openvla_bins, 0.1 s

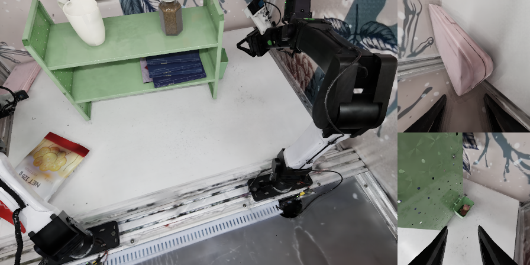R 155 -302 735, -62 -22 76, 68 -64 37, 50. L -771 -128 858, -40 -39 83, 23 83 50, 66. Camera 714, 0 -49 -87

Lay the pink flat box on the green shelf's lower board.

128 128 128 128 128 128 139 128 128 128 128 128 128 184
